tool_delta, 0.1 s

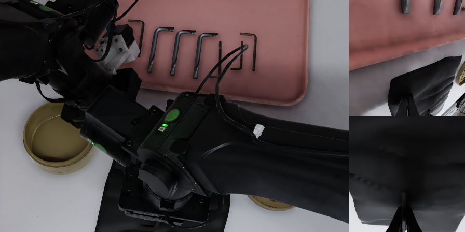R 0 677 200, -8 100 4, 99 9 -14, 4. L -41 683 319, 51 85 -10, 84 -52 -15, 0. Camera 701, 2 90 44, 100 -3 0

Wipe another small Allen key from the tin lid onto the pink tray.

R482514477496493502496 L498495501503499499500
